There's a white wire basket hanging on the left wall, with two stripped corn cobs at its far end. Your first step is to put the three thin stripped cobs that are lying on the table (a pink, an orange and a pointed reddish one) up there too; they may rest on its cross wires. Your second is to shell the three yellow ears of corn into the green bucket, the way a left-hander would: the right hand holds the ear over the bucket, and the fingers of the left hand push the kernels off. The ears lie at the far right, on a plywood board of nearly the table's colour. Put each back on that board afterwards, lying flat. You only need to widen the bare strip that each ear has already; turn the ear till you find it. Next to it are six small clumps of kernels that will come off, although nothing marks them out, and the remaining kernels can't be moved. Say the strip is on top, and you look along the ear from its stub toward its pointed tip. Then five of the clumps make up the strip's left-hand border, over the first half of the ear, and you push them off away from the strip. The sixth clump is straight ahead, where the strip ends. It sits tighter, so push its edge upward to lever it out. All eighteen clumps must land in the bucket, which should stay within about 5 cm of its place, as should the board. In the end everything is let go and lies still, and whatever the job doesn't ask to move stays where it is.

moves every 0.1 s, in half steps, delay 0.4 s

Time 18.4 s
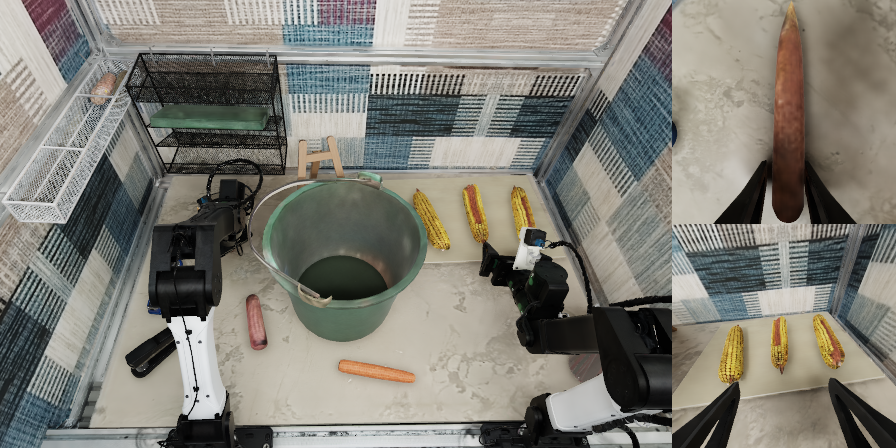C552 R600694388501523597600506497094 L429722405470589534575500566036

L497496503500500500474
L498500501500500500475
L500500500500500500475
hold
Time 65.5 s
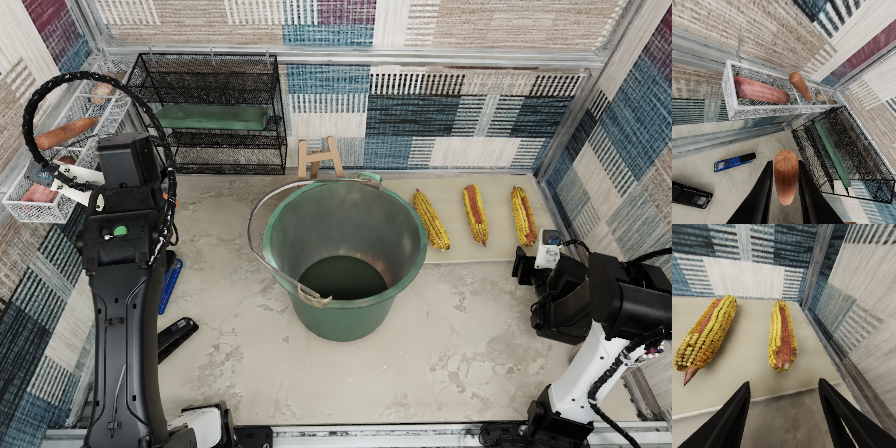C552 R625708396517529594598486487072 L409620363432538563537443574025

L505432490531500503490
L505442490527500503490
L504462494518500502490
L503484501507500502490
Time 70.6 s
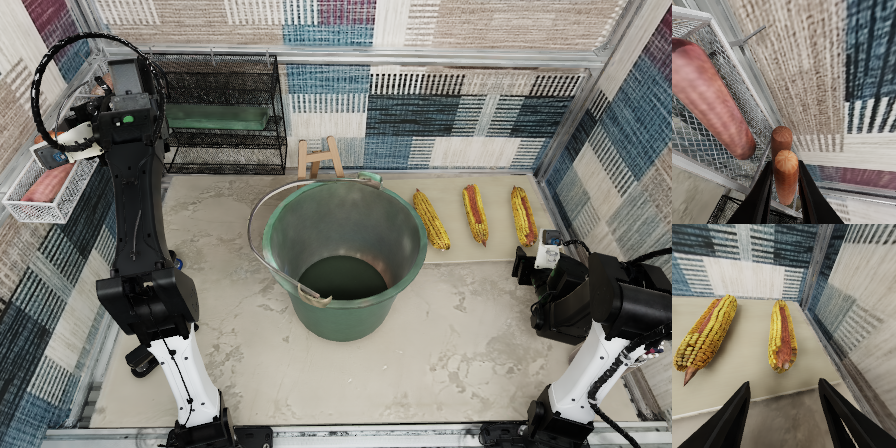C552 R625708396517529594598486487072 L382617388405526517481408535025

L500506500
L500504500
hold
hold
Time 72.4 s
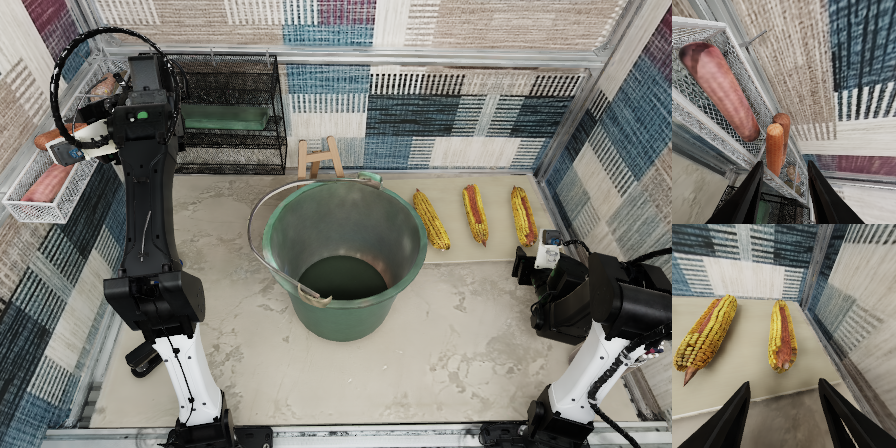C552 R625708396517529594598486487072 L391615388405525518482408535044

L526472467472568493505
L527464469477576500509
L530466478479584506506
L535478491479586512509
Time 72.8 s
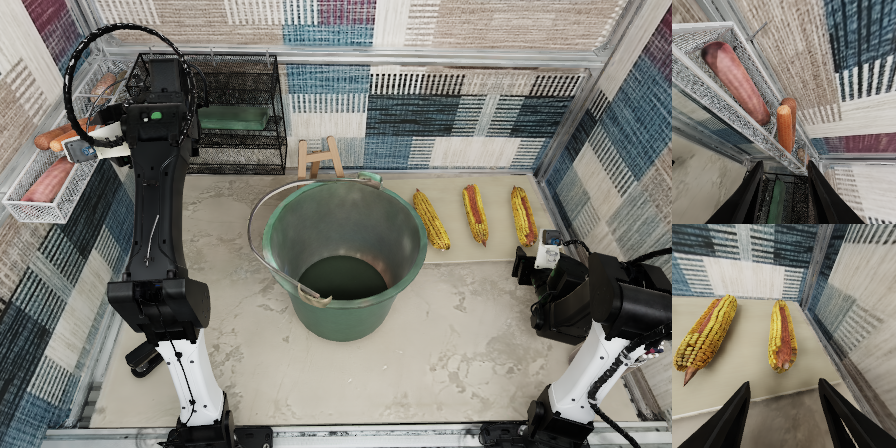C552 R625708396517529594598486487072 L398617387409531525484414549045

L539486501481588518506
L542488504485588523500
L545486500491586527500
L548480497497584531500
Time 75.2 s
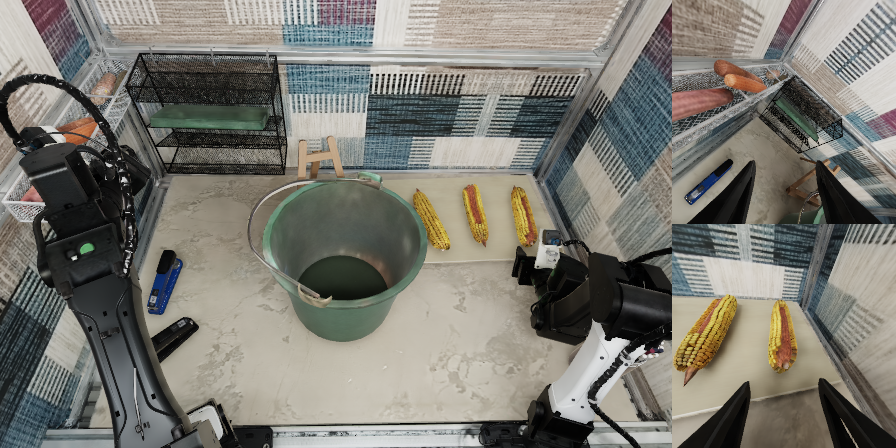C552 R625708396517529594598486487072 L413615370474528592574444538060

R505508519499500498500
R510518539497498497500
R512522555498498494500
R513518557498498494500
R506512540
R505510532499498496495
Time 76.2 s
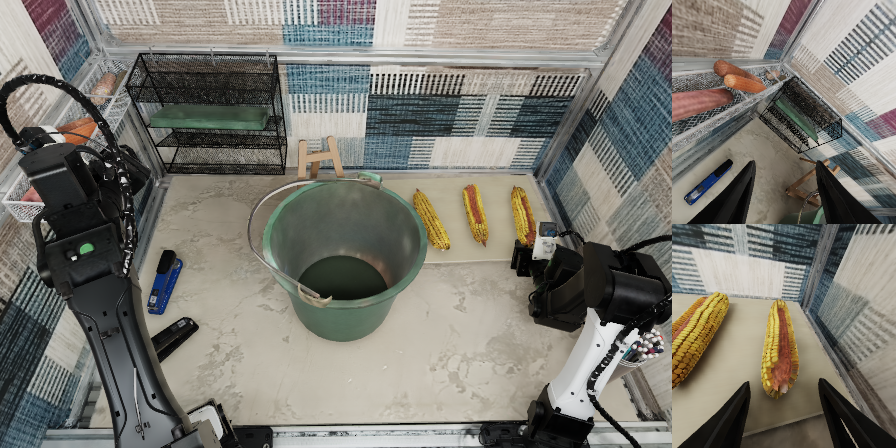C552 R627711404517529594598484488071 L413614370474528592574444538060

R499510520
R498510524
R498510524
R498508524
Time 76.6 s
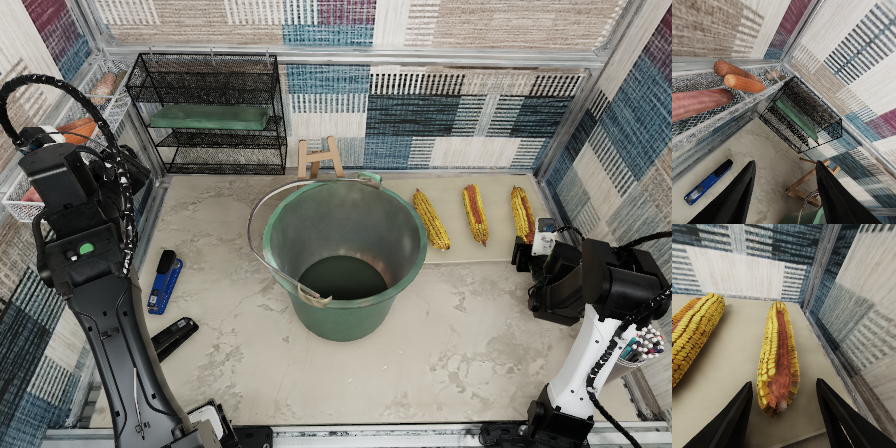C552 R628712408517529594598484488068 L413614370474528592574444538060

R498506518499500498495
R498506511499500498495
R498506507
R496504508
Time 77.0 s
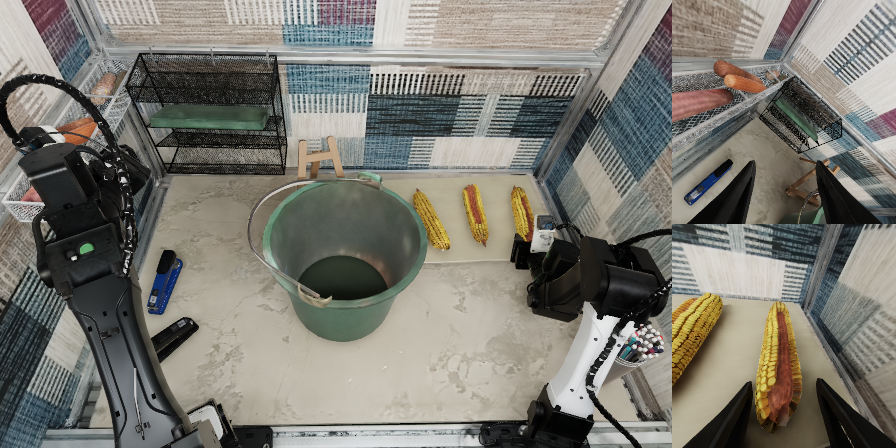C552 R629713410517530594598483488068 L413614370474528592574444538060

R497502510
R497502510
R498502507500500500494
R500502504500500500494
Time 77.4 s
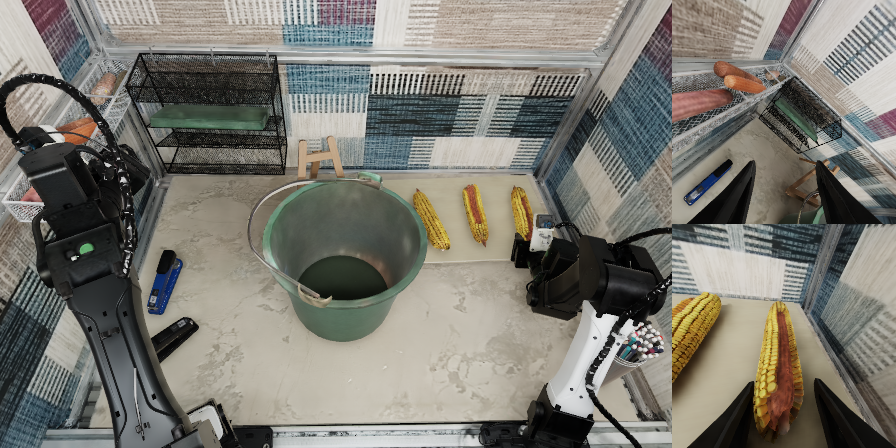C552 R629713411517530594598483488063 L413614370474528592574444537060

hold
hold
hold
hold
R500500500500500500460
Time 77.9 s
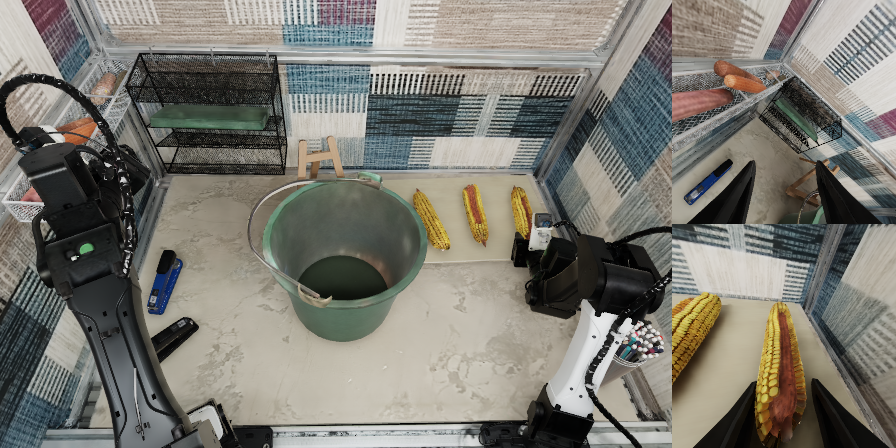C552 R628713412517530594598483488058 L413614370474528592574444538060

R500500500500500500460
R500500500500500500460
R500500500500500500460
R500500500500500500460
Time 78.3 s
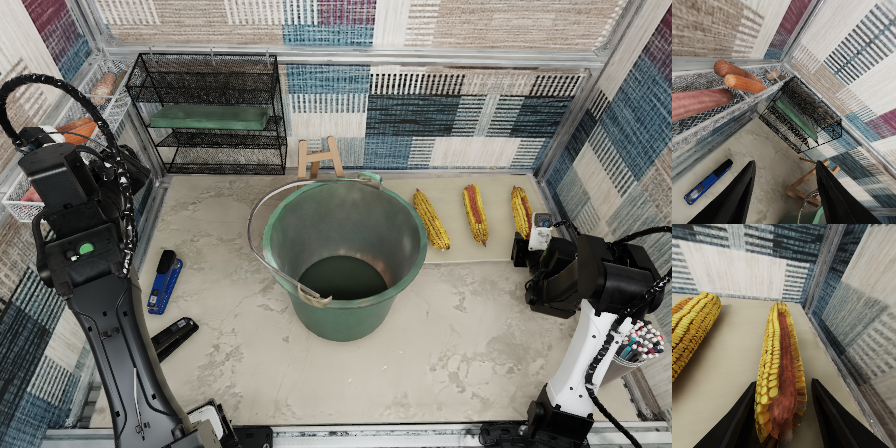C552 R628714412517530594598483488052 L413614370474528592574444538060

hold
hold
hold
hold
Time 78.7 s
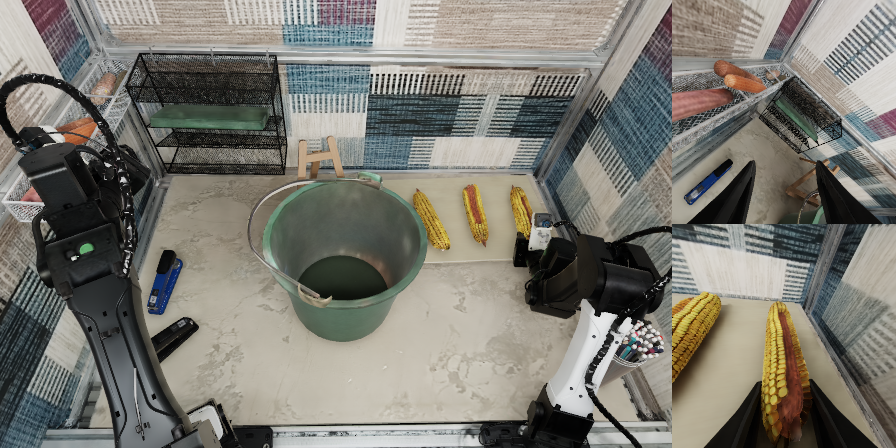C552 R628714412517530594598483488048 L413614370474528592574444538060

R500490500
R500482500
R500456500
R500432500
R501408497
R501386502
R503386508512500498490
R503388514518500496490
R504404516519500495490
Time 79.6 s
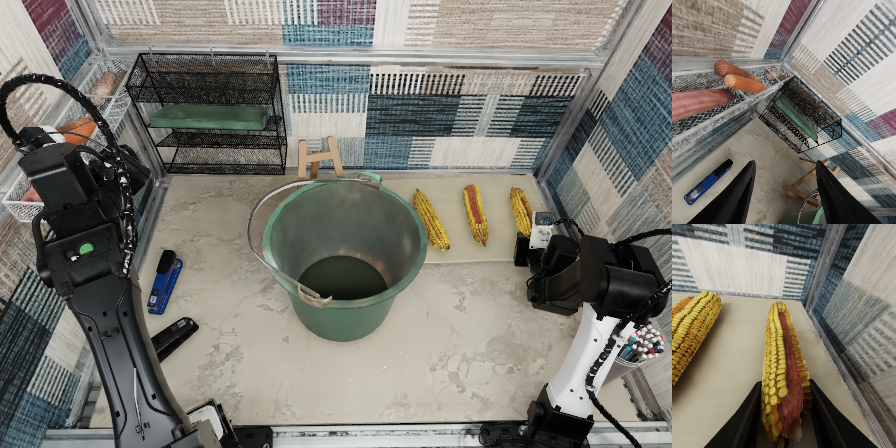C552 R628713411516534592598484489048 L413614370474528592574444538060

R504416516521500494490
R504418516523500494490
R504414518526500495490
R505410519528498494490
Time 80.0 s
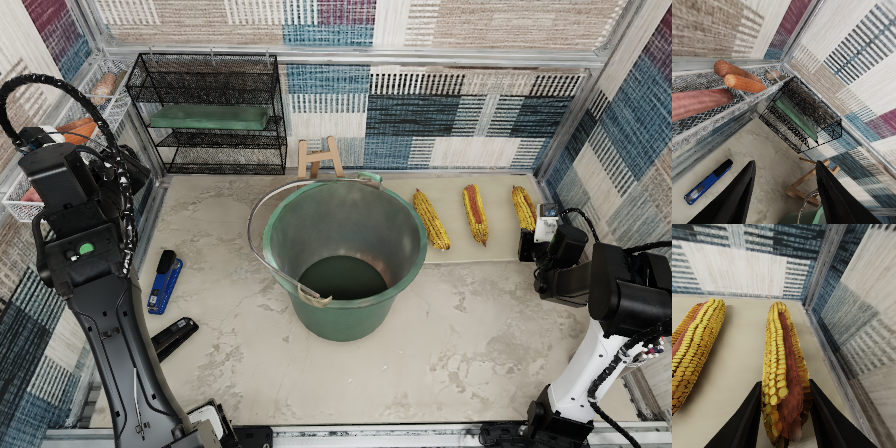C552 R628707410516539591598484489048 L413614370474528592574444538060

R504408522530498493490
R503412520527498492490
R505426519523500494490
R505450513518500496490
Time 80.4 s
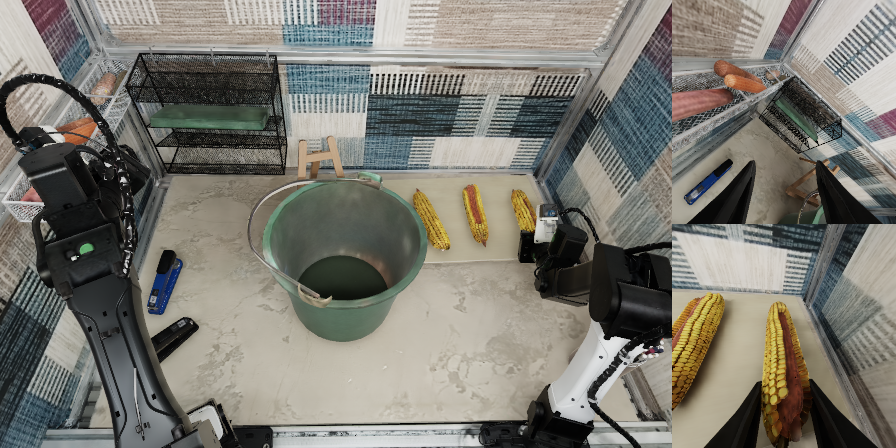C552 R628708409516542589598485490048 L413614370474528592574444538060

R503478508510500498490
hold
R499508498
R499512498
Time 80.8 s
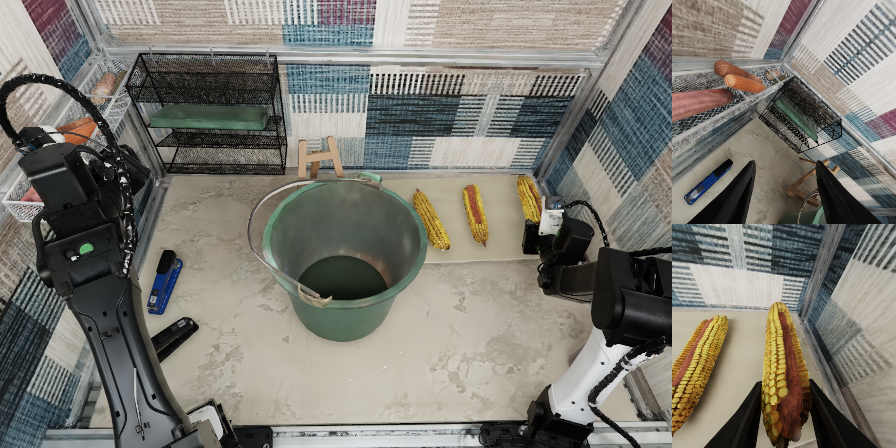C552 R628698412517533593598483488048 L413614370474528592574444538060

R499512496
R499512496
R499512496
R499512496
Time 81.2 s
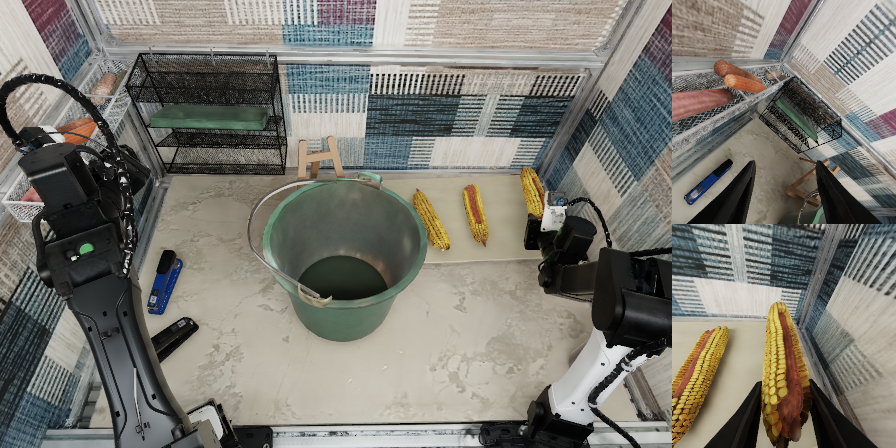C552 R629695412517529594598483487048 L413614370474528592574444538060

R499512498
R499512498
R499510498
R499510498
R499510498
R499510498
R499510498
R499510498
R499510498
R497506499
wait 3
R486488497500496494490
R472476493500492489490
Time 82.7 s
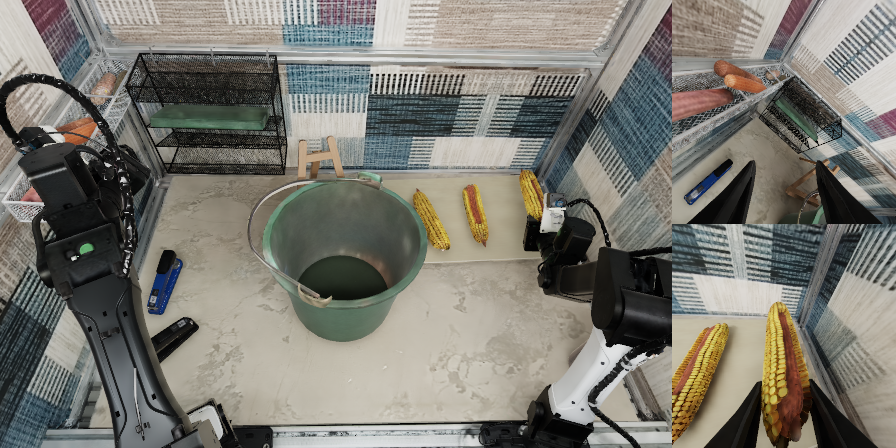C552 R629697412517530594598483488048 L413614370474528592574444538060

R437446485502482476490
R406412477503474463490
R387378471510470452490 L515504501499508503500
R384366468514468446490 L530508502498514505500
R390380462513472444490 L571520501498534511500
R396402455508474442490 L607534501497552516500
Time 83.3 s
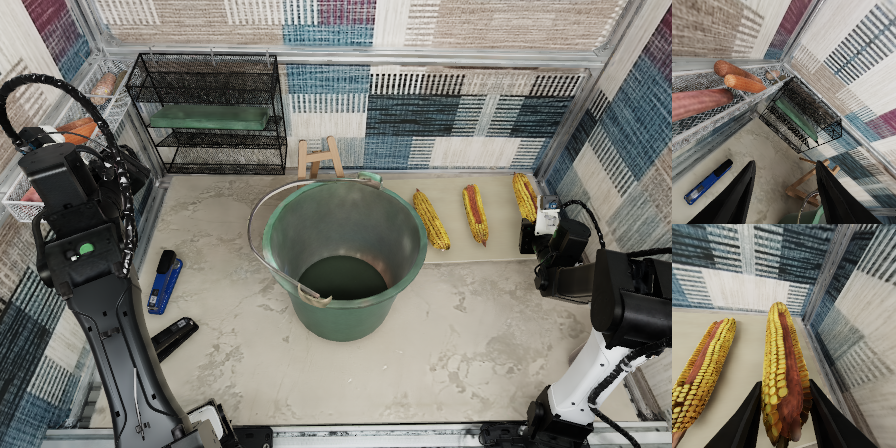C552 R623697411513532594598479493048 L413614370474528592574444538060

R398414450506476440490 L636546499499568520500
R398416448506478440490 L643544500502574523500
R401410447510478441490 L641542501506578523500
R404402448514478439490 L641540501509578524500
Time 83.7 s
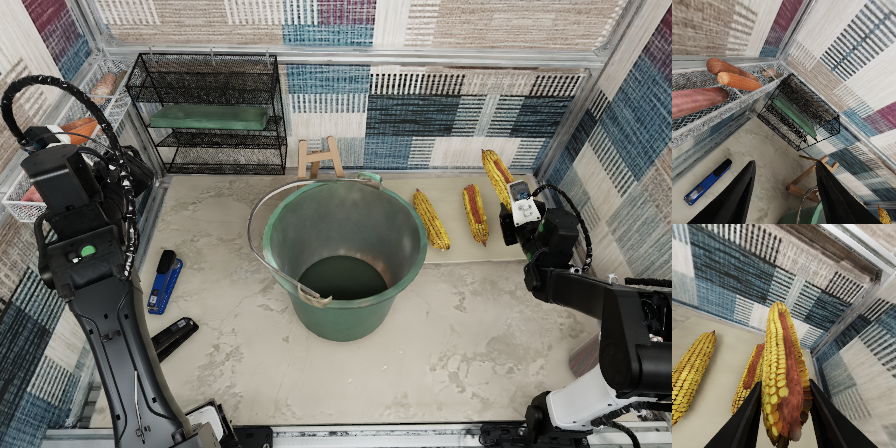C552 R601675407499519598590457510048 L417615370480528594578446533060

R406390447518476440490 L640540497513578523500
R406376447524476438490 L642538492515580522500
R406374441528474438490 L637536490518580521500
R406378437528474436490 L634534487520578520500
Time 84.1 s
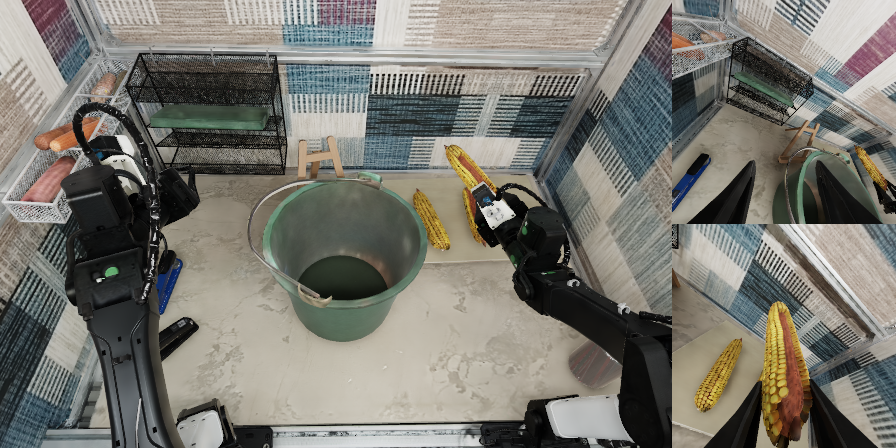C552 R581663399485516598572434522048 L438623369511529595588453504060

R401396434531472433490 L626534489522576520500
R396410432532472431490 L619536494523574517500
R391434431536472429490 L595534514519556512500
R389450430537474429490 L576530527514538508500
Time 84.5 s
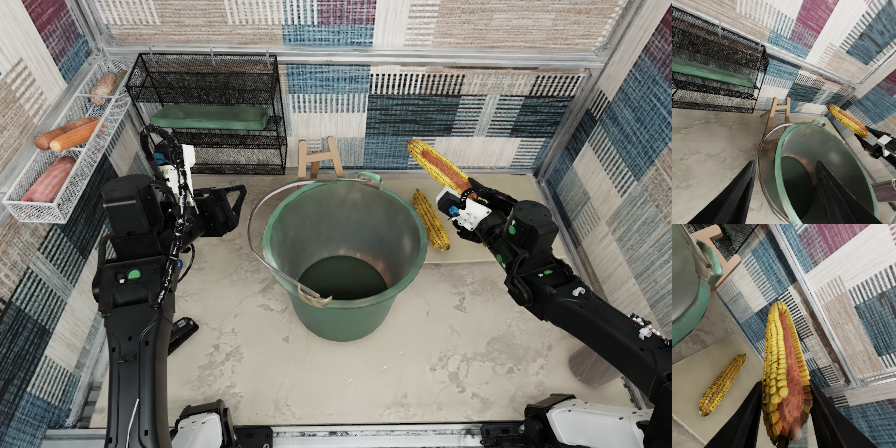C552 R562648390470511595546415524048 L459629368543528586587462468060

R399468441535478434490 L560522535512522504500
R410480452533482439490 L553518540510512503500
R432490467528490449490 L543516542507506502500
R450492476525494457490 L535518543
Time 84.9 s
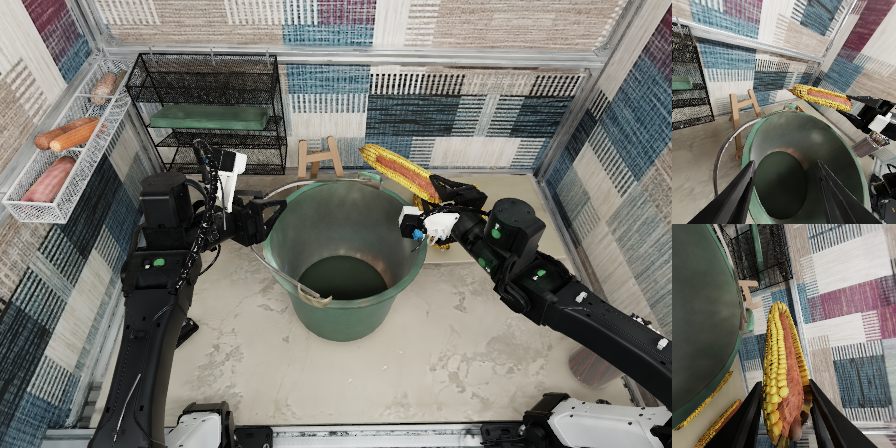C552 R544637381455508589517403518048 L474634368566526571575470441060

R471486485521498471490 L527516537
R485478493516500481490 L522508530
R497470499513504489490 L518502521
R504466500511506496490 L514500516
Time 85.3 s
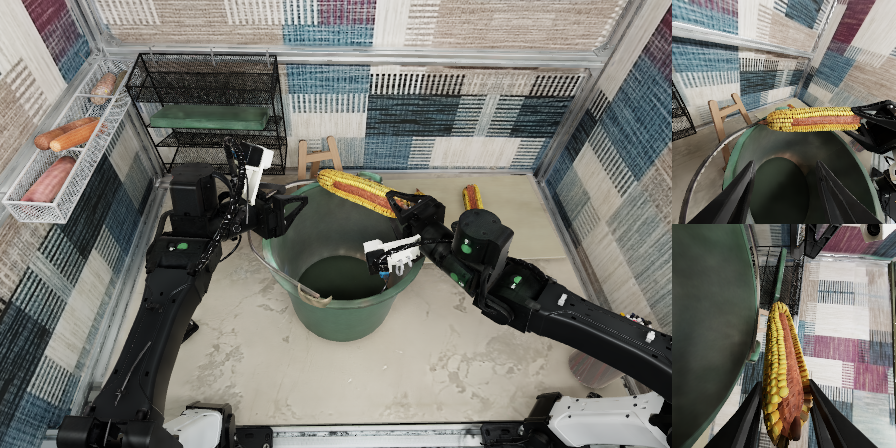C552 R525637370442510581486401503048 L483637374572525565569473433060

R505464502508506499490 L510498511
R507464502506504500490 L507498508
R507464502507504502490 L507498506
R507466502507504502490 L508498504
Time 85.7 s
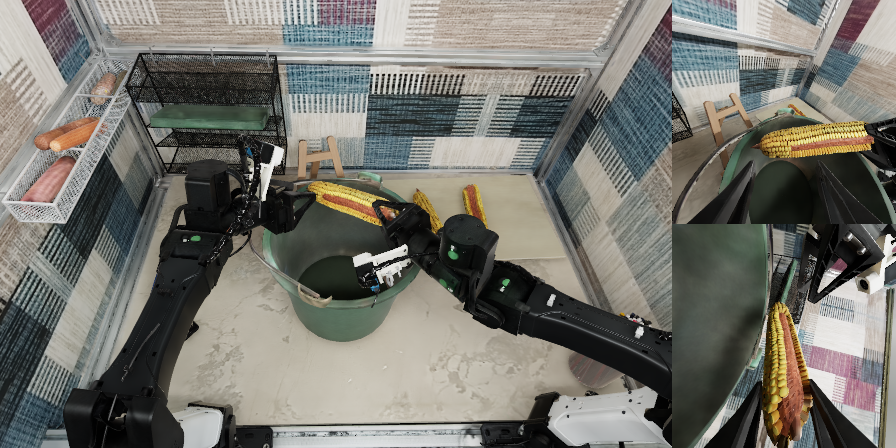C552 R520640368440513579473404496048 L486640379572526565570474433060

R504472500505504502490 L508498504
R504482500 L508498504
R504490499 L507498502
L503500501
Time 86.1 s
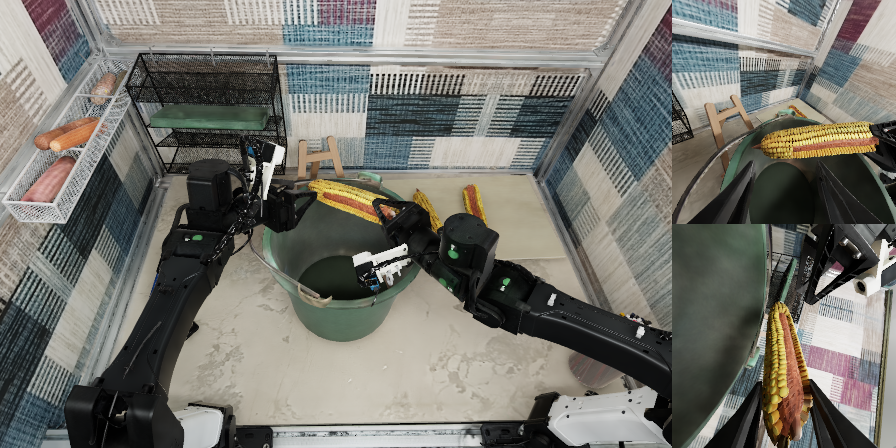C552 R520638368441512580472404494048 L486639379571525565570474433060

hold
hold
hold
R501496497
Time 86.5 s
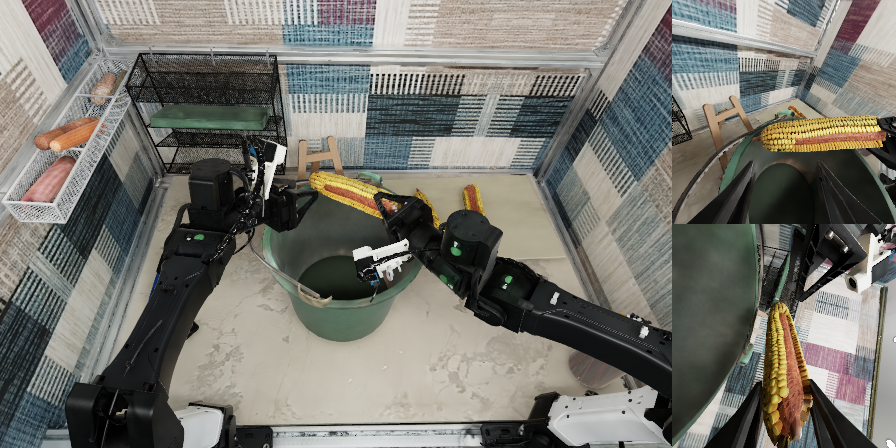C552 R520635368442510581473404493048 L487639380572525565570474433060

R501496497
R501496497
R501496497
R501496497
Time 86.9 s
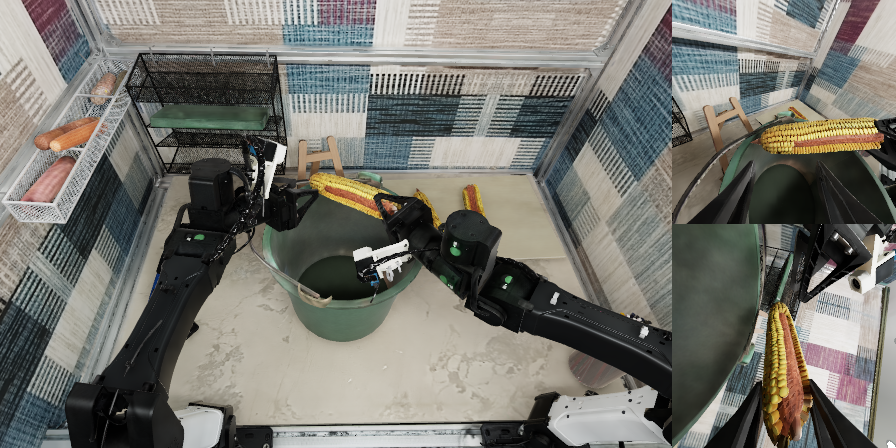C552 R521636368442511581472404493048 L487639380572524565570475433060

hold
hold
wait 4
L505512507496500500500
L507522514492502496500
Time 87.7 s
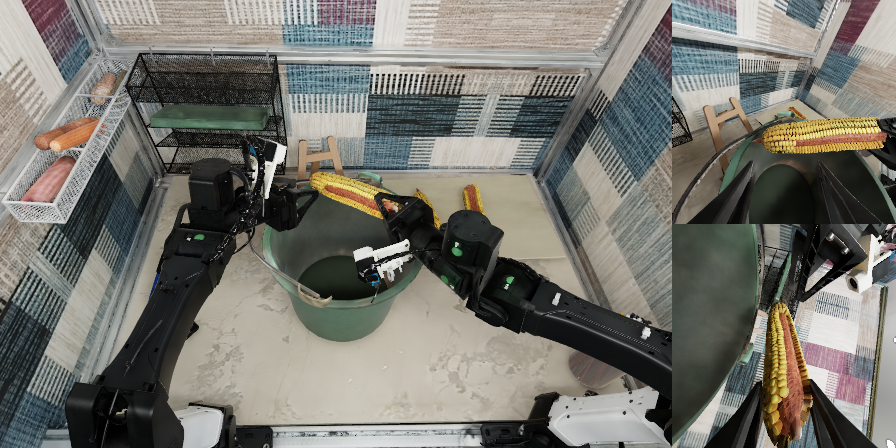C552 R521635368442510581473404493048 L487639380572524565570475433060

L511522519495502498500
L516518520
L517508517
L516502515506500498500
L511500519506498498500
L511500519506498500500
L509502518
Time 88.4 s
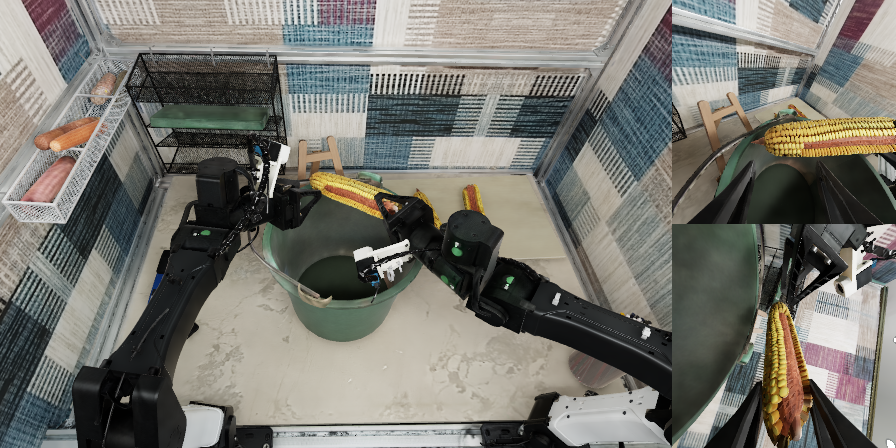C552 R521635368442510581473404493048 L489642382573526564569472433060

L508504516504498500500
L506498515
L505496513506498498500
L504498511
